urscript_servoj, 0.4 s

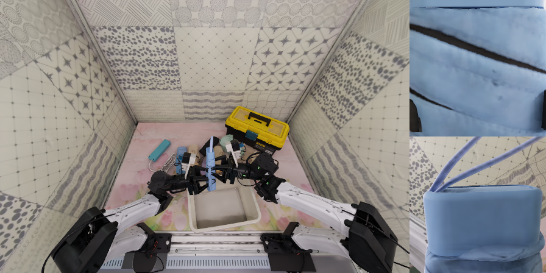R joints 42 75 41 42 -43 36, 213 37 311, 9 99 10, 85 -2 -52, 50. L joints -33 72 21 68 51 -44, 189 30 272, 8 -98 21, -86 4 50, 51. Camera -44 59 800, 63 0 -77, 0 -100 1
servoj([0.7411, 1.3103, 0.7217, 0.7249, -0.7502, 0.6215]) # right
rq_move(116) # right
servoj([-0.5805, 1.2569, 0.3695, 1.1888, 0.8982, -0.7595]) # left
rq_move(115) # left

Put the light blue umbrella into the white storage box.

servoj([0.7319, 1.2976, 0.7074, 0.7278, -0.7511, 0.6138]) # right
rq_move(231) # right
servoj([-0.5791, 1.2547, 0.3666, 1.1852, 0.8858, -0.7634]) # left
rq_move(226) # left
